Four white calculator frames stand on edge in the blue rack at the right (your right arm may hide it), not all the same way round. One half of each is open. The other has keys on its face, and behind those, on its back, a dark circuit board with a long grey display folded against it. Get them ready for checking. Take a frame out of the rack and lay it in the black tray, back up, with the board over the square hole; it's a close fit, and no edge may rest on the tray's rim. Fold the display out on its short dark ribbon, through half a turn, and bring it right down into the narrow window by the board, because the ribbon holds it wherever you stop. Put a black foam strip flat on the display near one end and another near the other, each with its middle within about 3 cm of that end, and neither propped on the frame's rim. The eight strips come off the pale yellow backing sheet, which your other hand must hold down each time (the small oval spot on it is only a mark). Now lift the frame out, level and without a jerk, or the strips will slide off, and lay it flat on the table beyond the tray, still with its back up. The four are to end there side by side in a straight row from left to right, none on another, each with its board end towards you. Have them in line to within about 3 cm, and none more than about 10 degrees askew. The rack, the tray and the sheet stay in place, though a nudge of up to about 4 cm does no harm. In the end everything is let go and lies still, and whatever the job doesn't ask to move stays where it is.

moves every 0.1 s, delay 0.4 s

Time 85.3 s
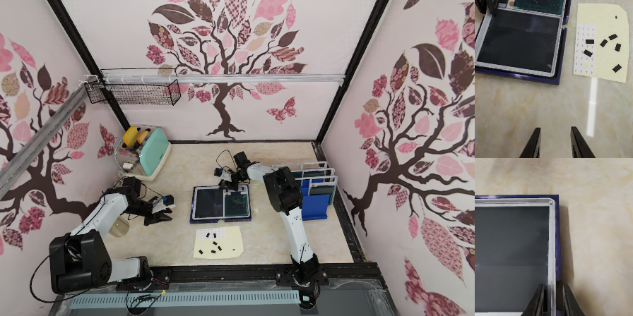C550 R477717382422563495495501600007 L428698336559580512520499402029

R499495502
R499491502
R499486502
R499481502
R499475502
R498470502
R498466502
R498468502
R497469503503499503495
R497469504504499503495
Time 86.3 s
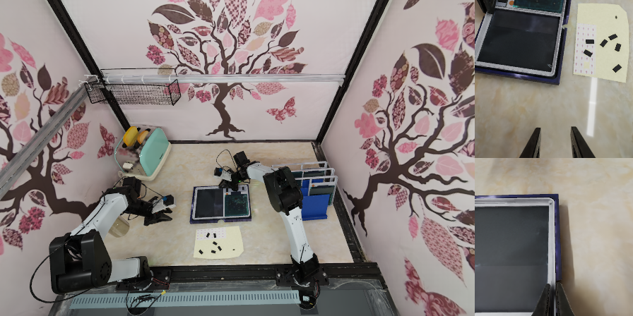C550 R477716382423564495495503600006 L428698336559580512520499402029

R496469505505499503495
R496468506505499504495
R496469506505499504495
R496471505505499504495
R496477503504499503495
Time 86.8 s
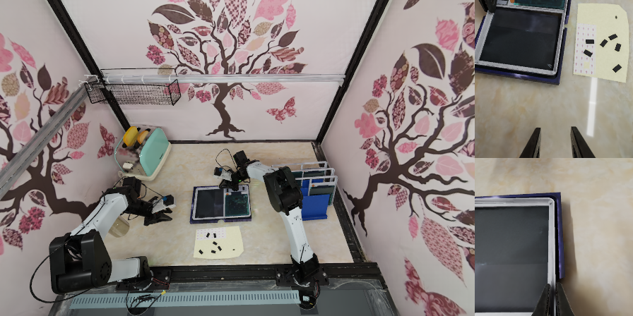C550 R477716381424565493496506600006 L428698336559580512520499402029

R498488500
R499499499
R500505497
R500505497
R499505498
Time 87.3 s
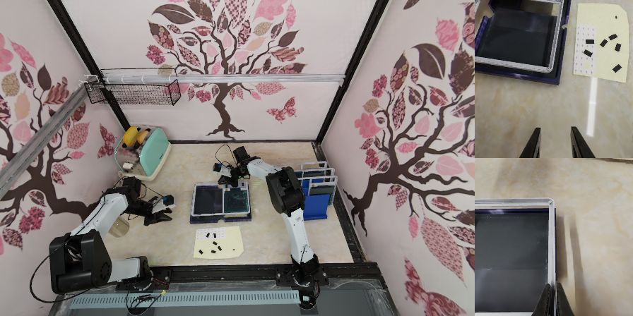C550 R476707384423563497495499600006 L428698336559580512520499402029

R500505498
R500505499
R500505499
R500505499
R500505499
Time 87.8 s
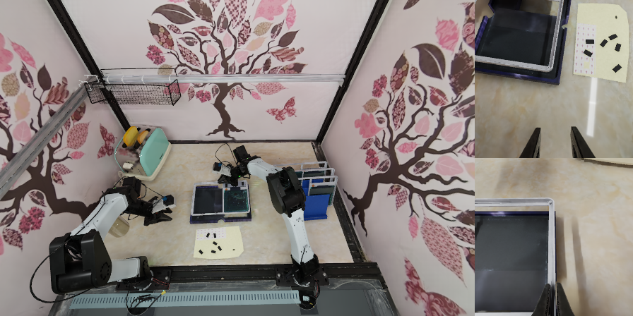C550 R476707383422563496495500600006 L428698336559580512520499402029

R501505499
R500505499
R500505499
R500505499
R500505499
R500505499
R501504499
R500503500
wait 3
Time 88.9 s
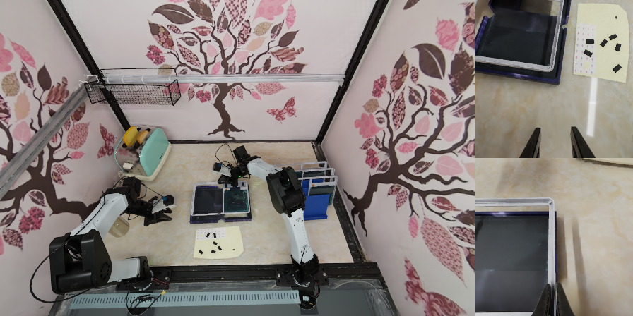C550 R476708383422563495495501600006 L428698336559580512520499402029

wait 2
R499498503501502500495
R499498504500504500495
R497498510500508500495
R496499514500513500495
R494498521500519499495
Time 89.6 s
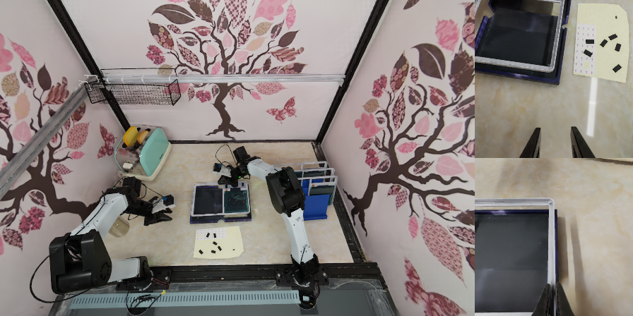C550 R476708383422563495495501600006 L428698336559580512520499402029

R492497528501524499495
R491492534502528499495
R491488539503530500495
R492488541504531500495
R493487542504532500495
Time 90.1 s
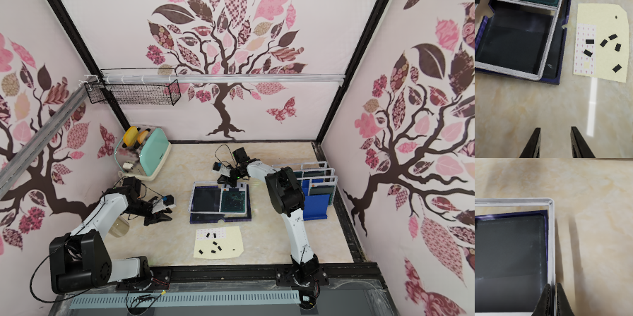C550 R475711386422563503508504600006 L428698336559580512520499402029

R493489543504533500495
R493489544504534500495
R493489546504534500495
R494486548505534501495
R496483548506534501495
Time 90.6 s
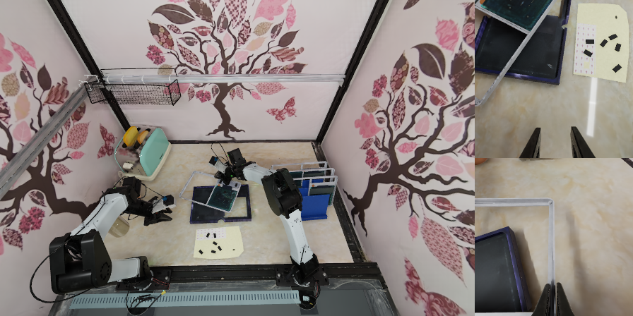C550 R470710396428565527538503593006 L428698336559580512520499402029

R497483547506534501495
R500483544506535501495
R503485540505535501495
R507488536504535500495
R510489535504535500495
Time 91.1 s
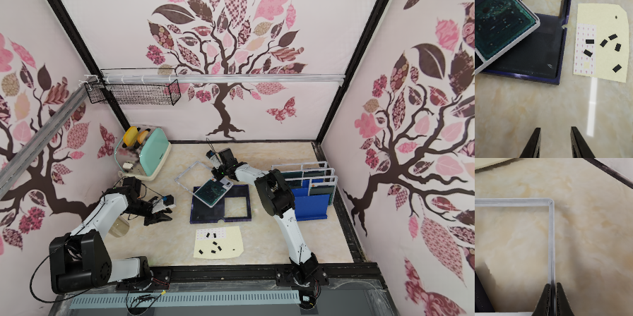C550 R466711407443566549566502575006 L428698336559580512520499402029

R514490532504535500495
R517490530504535500495
R519490528504535500495
R519489527504535499495
R519493522504532499495
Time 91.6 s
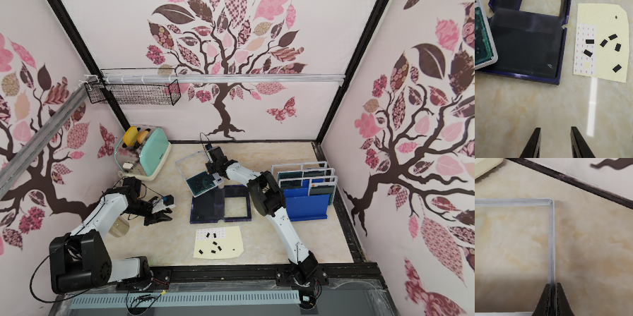C550 R464711419465566567589501545006 L428698336559580512520499402029

R519498518504529499495
R519507511503522498495
R517509507503516498495
R514508505504511498495
R510501507506509499495
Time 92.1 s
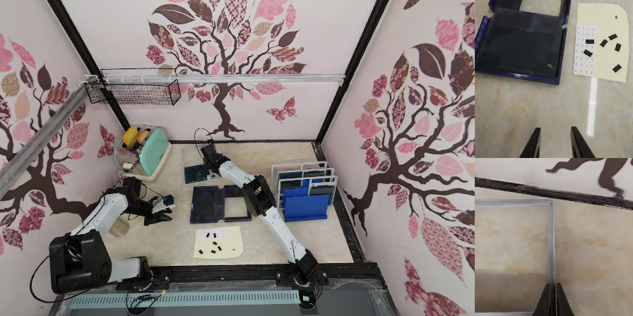C550 R466712426485566574598502518006 L428698336559580512520499402029

R508497508507507499495
R506494509508507500495
R506496509507506500495
R506496508507506499495
R506497508506506499495
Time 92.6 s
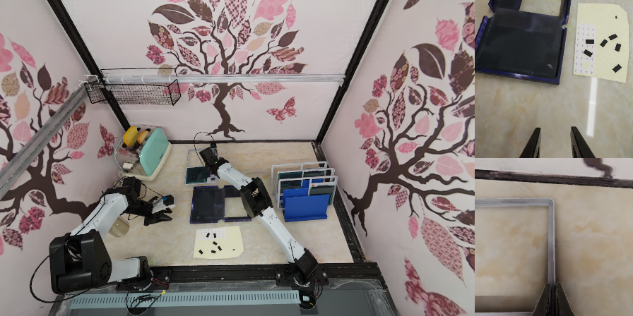C550 R469719425493568573600500509006 L428698336559580512520499402029

R506499507506506499495
R506500507506506499495
R506501507505506499495
R506500506505505499495
R507499505504505499495
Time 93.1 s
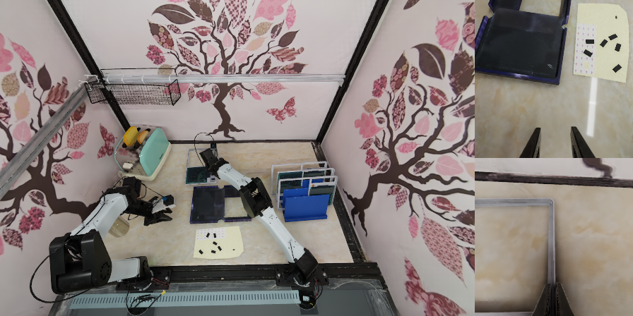C550 R469720426493567574600501509006 L428698336559580512520499402029

R507499505504505498495
R507499504504505498495
R507499504504505498495
R506498504503505498495
R505498504503504499495
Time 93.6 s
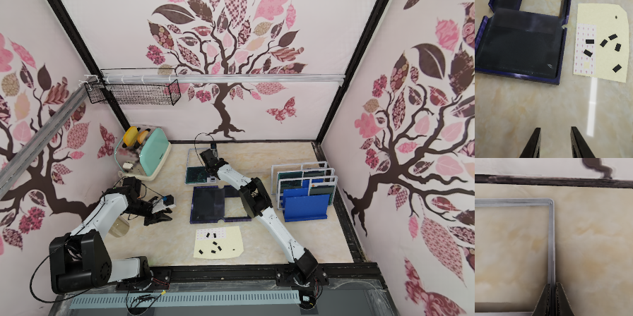C550 R468720427493566575600501508006 L428698336559580512520499402029

R503497503502502499495
R503497502
R501497502
R500497501
R500497501
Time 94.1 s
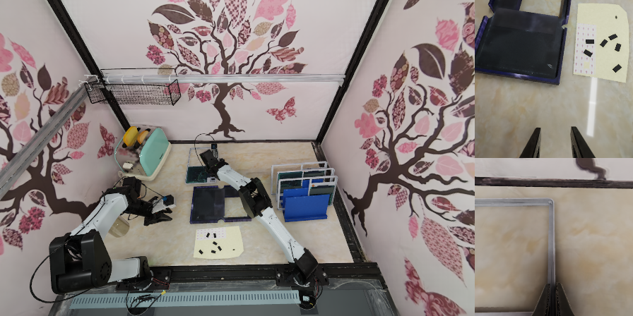C550 R470721427497564577600500504006 L428698336559580512520499402029

R500497501
R499497501
R499498501
R499497500
R499498500
R499498500
R499498501
R499498500
R499498500
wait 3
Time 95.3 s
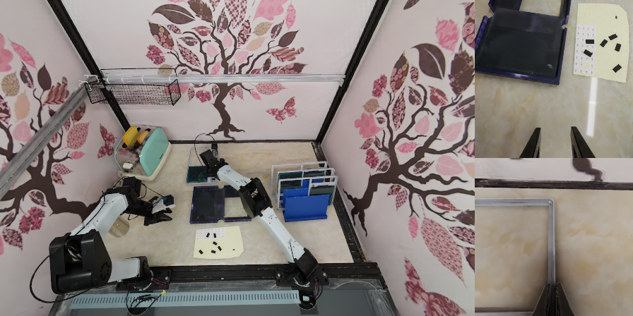C550 R470721428498564577600499504006 L428698336559580512520499402029

hold
R500498501500500501533
R500498501500500501533
R500496502500500501524
R499494502
R498490503
R498490502
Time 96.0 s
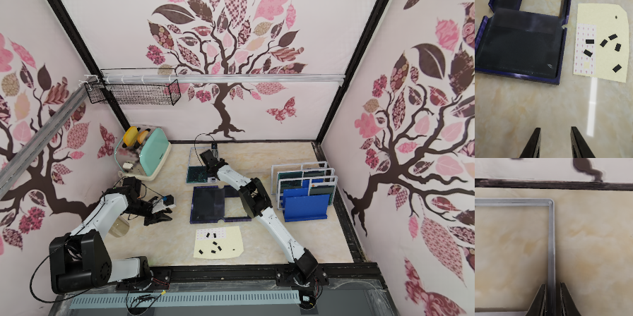C550 R470721428498564577600499504037 L428698336559580512520499402029

R502486497
R506487492496500497500
R517486483494498492500
R525471479495495490500
R537453474498491486500
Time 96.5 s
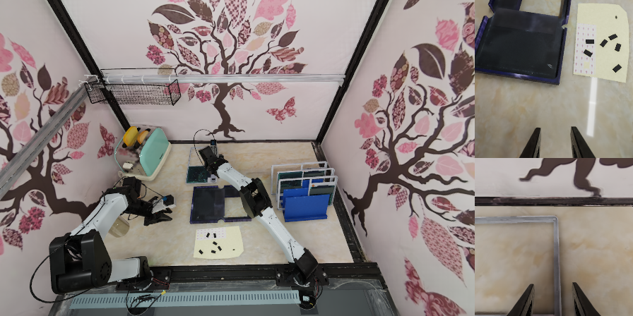C550 R468711430495559580600503504038 L428698336559580512520499402029

R543435475502488485500
R548429478504486484500
R548433479505485483500
R548445476504484481500
R549456471502483480500
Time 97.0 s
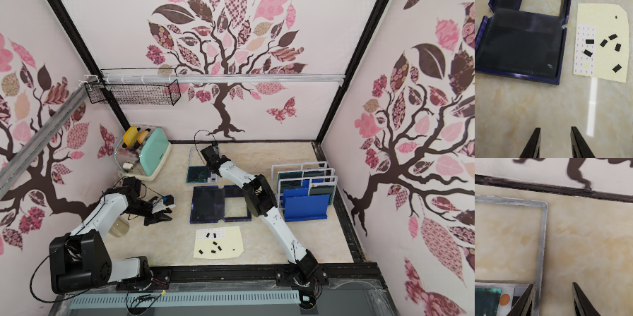C550 R478707420500567574598487512038 L428698336559580512520499402029

R543465471502484482500
R539470474503485485500
R534472476504486487500
R533476476504486488500
R533477475505486489500
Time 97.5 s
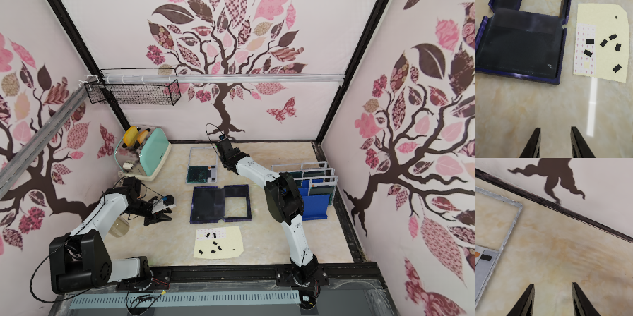C550 R498686410501564577589465529038 L428698336559580512520499402029

R533478474505486490500
R533479474506486491500
R532481473506485491500
R531483472507485492500
R520488481505488494500
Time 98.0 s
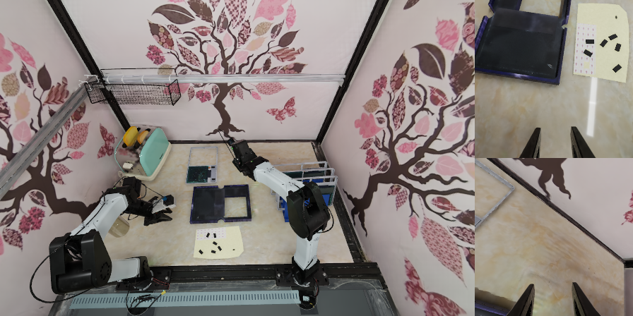C550 R512678400498561579577450541038 L428698336559580512520499402029

R519489481505488495500
R520491479505487494500
R529495471505486493500
R521493478505489495500
R519492479506488495500
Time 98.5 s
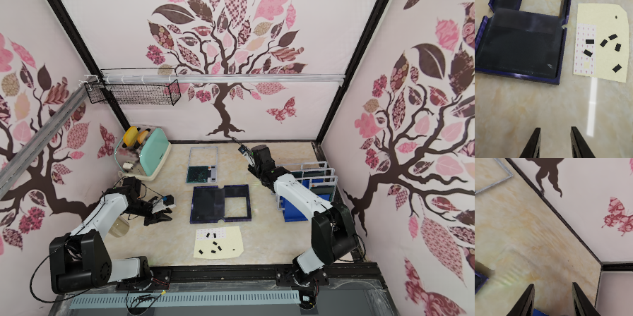C550 R524671392493556583565440546038 L428698336559580512520499402029

R520495478505486493500
R528500473504486492500
R532499471505486490500
R529501470505484489500
R526506471503484488500
